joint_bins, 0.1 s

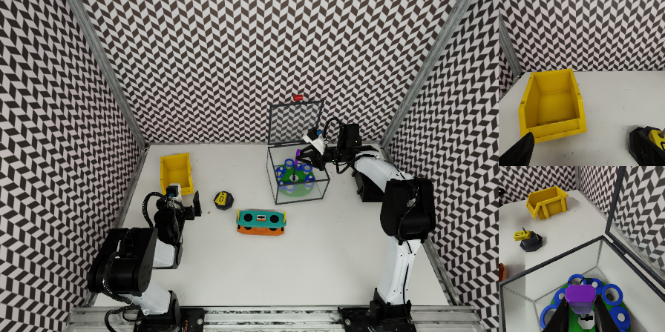R joints 5 119 94 -18 -55 -38, 504 -121 184, 34 84 -42, 93 -37 -1, 21. L joints 0 90 13 69 2 0, 373 303 129, 99 -1 -16, -1 -100 1, 94. Camera -117 62 886, 63 1 -77, 0 -100 -1

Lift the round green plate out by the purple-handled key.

127 129 125 132 127 129 12 128 128 128 128 128 128 255
